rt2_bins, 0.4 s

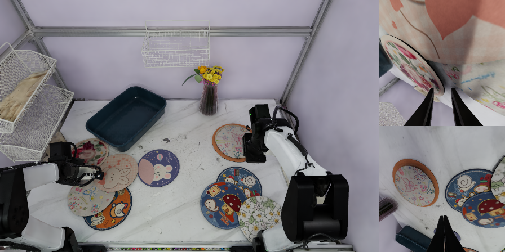R 316 -288 129, 26 3 -97, -97 4 -26, 0. L 306 386 20, 46 20 -87, -89 16 -43, 29. Camera -129 -74 824, 64 1 -76, 0 -100 0

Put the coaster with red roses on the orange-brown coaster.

0 128 128 128 128 128 128 255 129 128 128 128 128 128 174
